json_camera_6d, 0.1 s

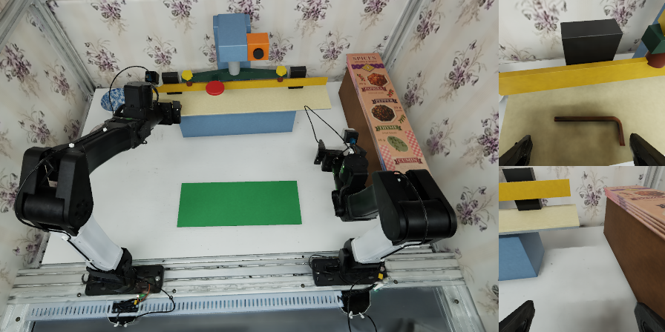R 269 -66 884, 5 -72 69, 100 7 0, 90. L -267 -188 897, 7 -43 90, 100 6 -5, 87. Camera 840, 0 -52 -86
{"right": {"position": [0.269, -0.066, 0.884], "rotation": [0.050, -0.685, -0.726, 0.998, 0.068, 0.005], "gripper": 0.090}, "left": {"position": [-0.267, -0.188, 0.897], "rotation": [0.037, -0.901, -0.432, 0.997, 0.063, -0.046], "gripper": 0.087}}

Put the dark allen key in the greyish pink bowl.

{"right": {"position": [0.269, -0.066, 0.884], "rotation": [0.050, -0.685, -0.727, 0.998, 0.068, 0.004], "gripper": 0.090}, "left": {"position": [-0.260, -0.204, 0.901], "rotation": [0.031, -0.875, -0.484, 0.997, 0.061, -0.046], "gripper": 0.090}}
